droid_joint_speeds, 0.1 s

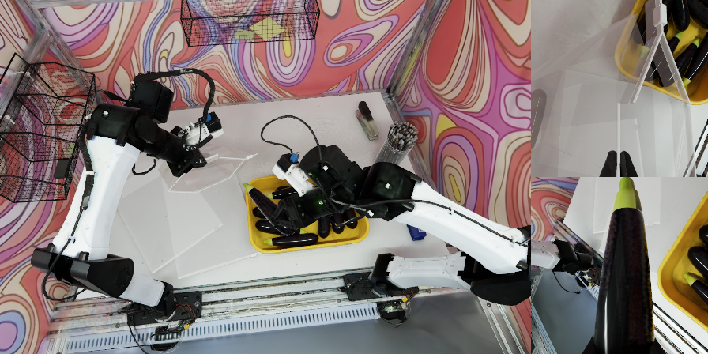R joints 57 66 76 -59 -18 37, 123 -27 280, 9 69 -71, 47 -66 -58, 32. L joints -20 90 108 -88 20 42, 279 145 293, 19 -43 -88, -91 -42 1, 1. Camera -114 14 865, 50 -3 -86, -10 -99 -3

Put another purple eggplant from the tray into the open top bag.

[0.21, 0.48, 0.82, -0.28, 0.07, 0.85, 0.77, 0.00, 0.00, 0.00, 0.00, 0.00, 0.00, 1.00]
